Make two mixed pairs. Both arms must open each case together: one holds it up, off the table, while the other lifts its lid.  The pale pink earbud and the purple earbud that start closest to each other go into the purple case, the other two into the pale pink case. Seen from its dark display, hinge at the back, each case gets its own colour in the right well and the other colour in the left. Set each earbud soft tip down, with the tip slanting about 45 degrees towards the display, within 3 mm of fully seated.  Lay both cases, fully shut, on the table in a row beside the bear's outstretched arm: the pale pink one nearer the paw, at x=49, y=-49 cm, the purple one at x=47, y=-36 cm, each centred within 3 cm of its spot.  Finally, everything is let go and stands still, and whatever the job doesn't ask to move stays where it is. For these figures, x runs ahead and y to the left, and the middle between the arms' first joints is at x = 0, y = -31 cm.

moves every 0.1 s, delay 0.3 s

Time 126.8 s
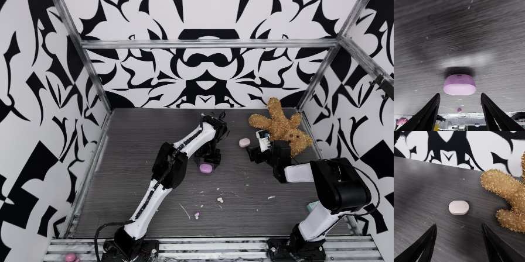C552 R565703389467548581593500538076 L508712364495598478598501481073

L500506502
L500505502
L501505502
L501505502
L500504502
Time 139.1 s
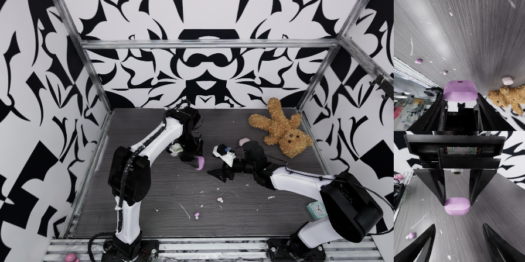C552 R512685353414542528531500595080 L500687356536592485530503595058

L502496500
L502496500
L502496500
L502496500
L502496500
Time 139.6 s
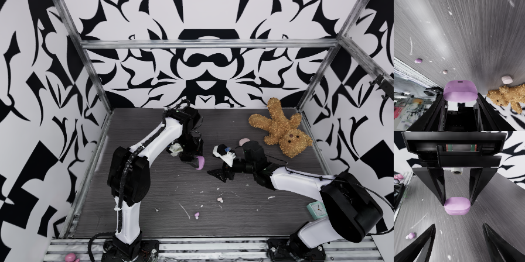C552 R511685353414542528531500595080 L500686356537592486530503595058

L501496500
L501498500
hold
hold
hold
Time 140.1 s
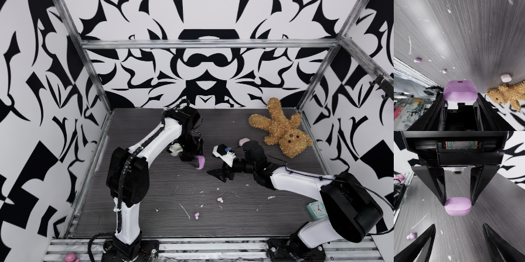C552 R511685352413542527530500595080 L500685356538592487530501595058

R492505502501501500500
R485509504503502500500
R483511505504502499500
R486509508504504499500
R490503511505505500500
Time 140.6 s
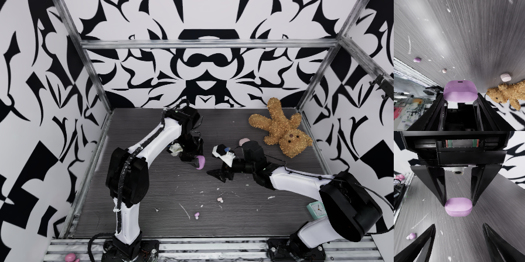C552 R511685352413542527530500595080 L500685356538591487530501595058

R492500511505505501500
R493501509504504501500
R494501508504504500500
R494501508503503500500
R494501508502503500500
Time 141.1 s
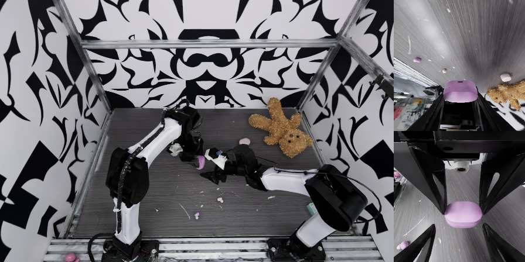C552 R504690353414542528530498595080 L500685356539591487530501595058

R494501508502503500500
R497501506502503500500
R499500505502503500500
R501499505
R501499504
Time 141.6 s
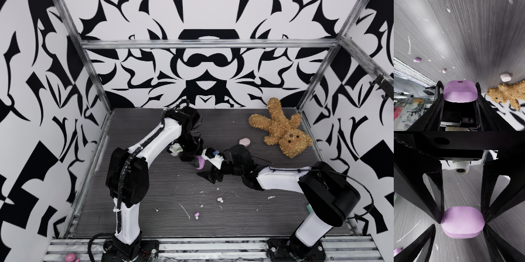C552 R501691354414542529530496595080 L500685356539591487530501595058

R501500504
R502500504
R502500504
R502500503
R501500503
R502500503
R502500504
R502500503
R501500503
R502500504
R502500503
R501500503
R502500503
R502500503
R502500503
R502501503
R502500503
R501501503
R501501502
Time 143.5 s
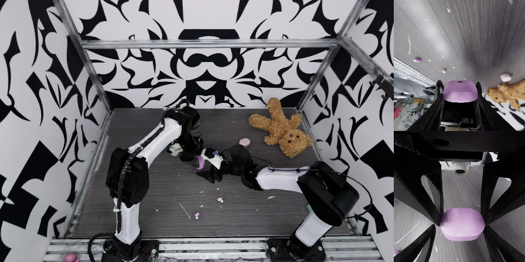C552 R501691354414541530531495595080 L500685356539591487530501595058

R501501502
R501501502
R501501502
R501501502
hold
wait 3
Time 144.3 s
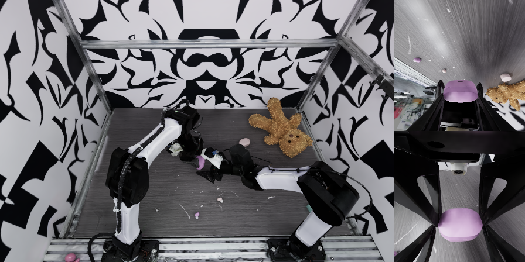C552 R501691355414541532532495594080 L500685356539591487530501595058

R501501499499500500494
R500501499499499500494
R500501499499499500488
R500501499500499500488
R500500499500499500488
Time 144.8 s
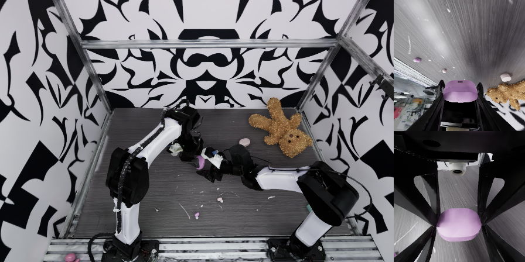C552 R501691355415541532533495594077 L500685356539591487530501595058

R500500499500499500488
R500500499500499500488
R500500499500499500488
R500500499500499500494
R500500499500499500494
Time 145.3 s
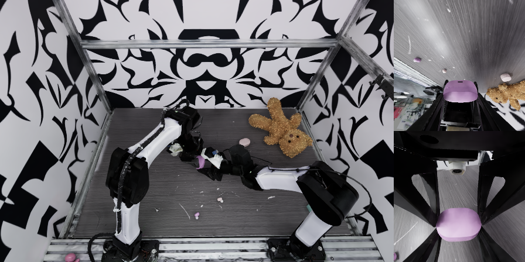C552 R501691355415541532533495594058 L500685356539591487530501595058

R500500499500499500494
R500500499500499500504
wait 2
R500500499500499502500 L499498500498500494500
R500500499501499505500 L499497501495500487500
R499500499502499507500 L499496501494500481500
R500499499504499508500 L500494502494501478500
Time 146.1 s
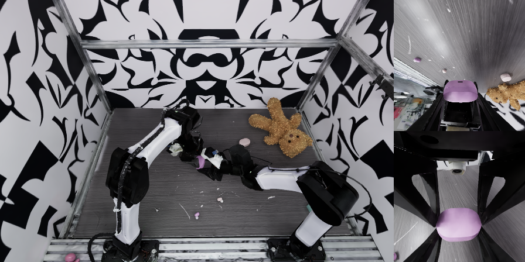C552 R501691355415541532533495594057 L500685356539591487530501595058

R501499499505500508500 L501493501495501477500
R501498500506500509500 L501492502495501476500
R501498499506499509500 L501492501495501475500
R501498499506499509500 L501491501494501475500
R502498499505499508500 L502492501494501475500
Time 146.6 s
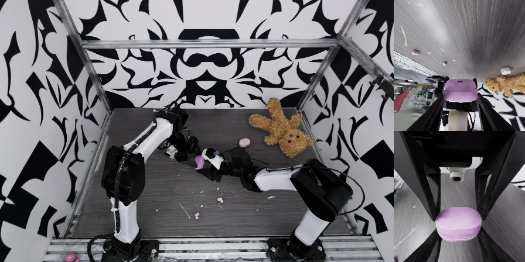C552 R500692355412536531533497594057 L499685356556581480529503596058

R503500498505499508500 L502494500493502475500
R503503497503499507500 L503497499492502474500
R504506496503499507500 L503500498491502473500
R503505494502499507500 L502499497490502473500
R503503494503499508500 L502497497490502473500
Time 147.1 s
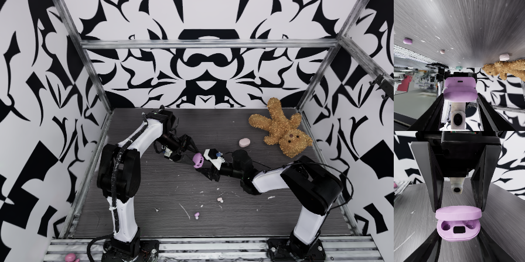C552 R499691357408523533533495594057 L497682357577559477528500596058

R502501494502498505500 L502496496492502480500
R502499494502498504500 L503495496494501487500
R502497494502498502500 L504493495497501493524
R503498494 L504494496497501496524
R503501496 L504496497497501497514
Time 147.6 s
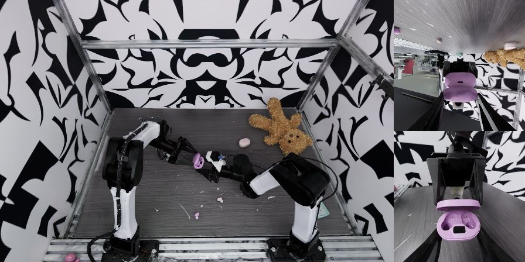C552 R499693357407516534534496594057 L496684358589535472529501596058

R504502497 L503496498497501497500
R505502499 L503497498497501497500
R505502499 L504497499497500497500
R505503499 L504498499496500497500
R505503499 L504499499496500498500
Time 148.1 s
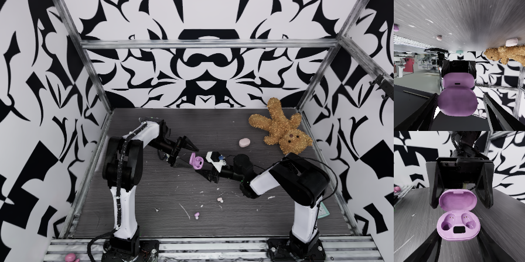C552 R498692356406513531531495595057 L496682358591532472530499595081

R505503500 L503499499496500498500
R505503500 L504499499496500498500
R505503500 L503499499496500498500
R505503500 L504499499496500498500
R505503500 L503499499496500498500
R504502500 L504499499496500498500
R503501501 L503499499496500498500
R502499502 L504499499496500498500
R502499502 L503499499496500498500
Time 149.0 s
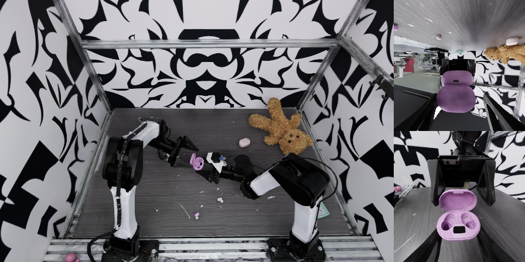C552 R499692355406514531531496595057 L496682358591531472530499595081

R502500502 L504499499496500498500
R502500502 L503499499496500498500
R502500502 L504499499496500498500
R502500502 L503499499496500498500
R502500502 L504499499496500498500
R501500502 L503499499496500498500
R501499502 L504499499496500498500
R501499502 L503499499496500498500
R501499502 L504499499496500498500
R501499502 L503499499496500498500
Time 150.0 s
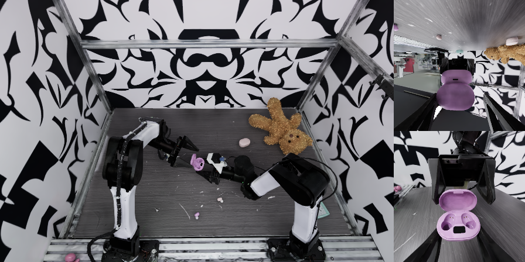C552 R499693355406514531531496595057 L496682358591531472530499595081

L504499499496500498500
L503499499496500498500
L504499499496500498500
L503499499496500498500
R505503506496506496500 L504499499496500498500
R510507511491511492500 L503499499496500498500
R514510515487516488500 L504499498496500498500
R516509516486519487500 L504499499496500498500
R518510517486521487500 L504499499496500498500
R518514519485523488500 L503500499496500498500
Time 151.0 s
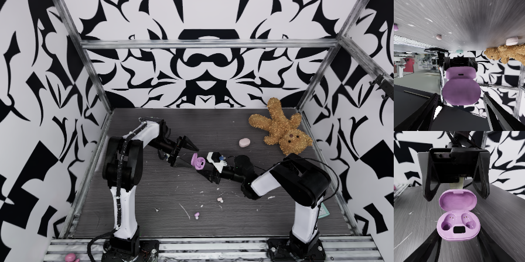C552 R500694356408517535535497594057 L496682358591531472530499595081

R518513520486526489500 L503500498496500498500
R516509521488526491500 L503500498496500498500
R515504519491527493500 L503500498496501498500
R515501520494527495500 L503500498496501498500
R516499520496529496500 L503500498496500498500
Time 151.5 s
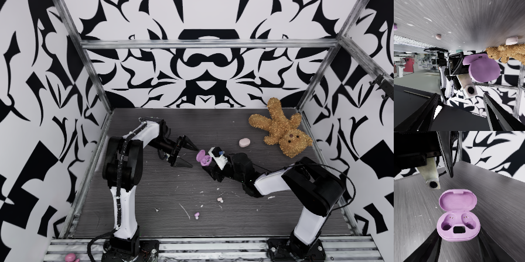C552 R508700363424538553558503582057 L496682358591531472530499595081

R516498521498529498500 L503501499496500498500
R516499522500530499500 L503501499496500498500
R516503522501530499500 L504501499496500498500
R517514521502531499500 L504501499496500498500
R518521519504530500500 L504501499496500498500
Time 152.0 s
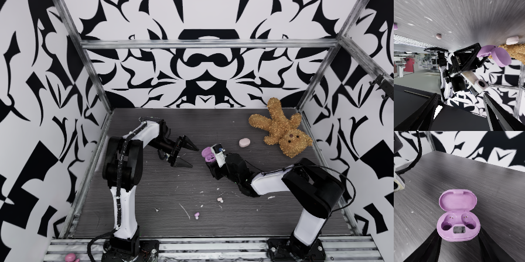C552 R515704370450549572583501556057 L496682357591531472530499595081

R514529514504523501500 L503501499496500498500
R507530511505516503500 L503501499496500498500
R500519509505509505500 L502501499496500499500
R495508508506505506500 L502502499496500499500
R494503504503503504500 L502502499496500499500
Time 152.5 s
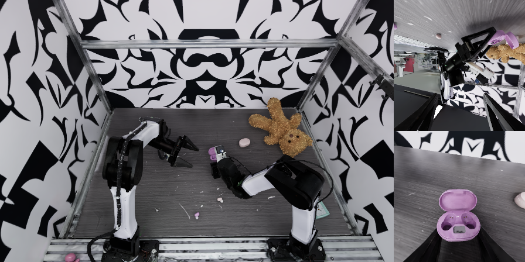C552 R521714375476550583595496530057 L496681358591531472530499595081

R495502502502502502500 L502502499496500499500
R496502501 L496496501499500507500
R495502500 L490491503501500514500
R495502500500501500522 L487488503505501521500
R495502500500501500522 L485486500508502526500
